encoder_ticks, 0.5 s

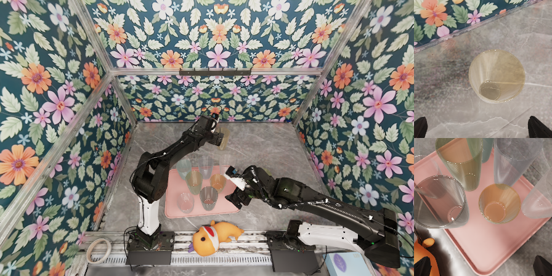R joints 59 61 50 -38 2 3, 166 -51 195, 36 53 -76, 82 -57 -1, 92. L joints -30 112 90 -18 0 -1, 480 24 186, 66 -38 -65, -49 -87 0, 93. Camera -119 63 888, 63 0 -78, -1 -100 0
2717,2745,2622,1614,2068,2079,92,1704,3323,3075,1849,2044,2031,93

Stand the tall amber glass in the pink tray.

2593,2642,2539,1583,2096,2119,93,1687,3363,3136,1829,2057,2044,93
